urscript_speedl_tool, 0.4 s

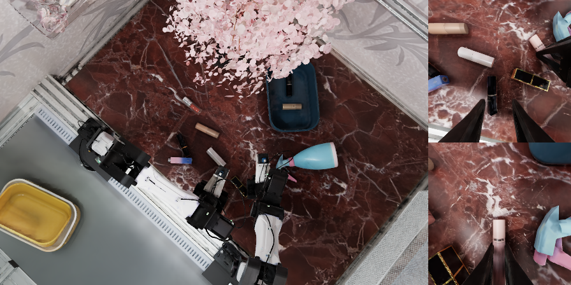R 158 1322 96, -4 86 52, 100 1 7, 17. L 14 1284 56, 27 85 45, 89 -3 -46, 44. Camera 1336, 1 99 16, 100 -1 0

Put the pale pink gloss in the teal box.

speedl(in_tool([0.000, 0.000, 0.000, 0.00, 0.00, 0.00]), a=5) # right
rq_move(255) # right
speedl(in_tool([0.001, 0.001, 0.000, 0.00, 0.01, 0.01]), a=5) # left
rq_move(133) # left
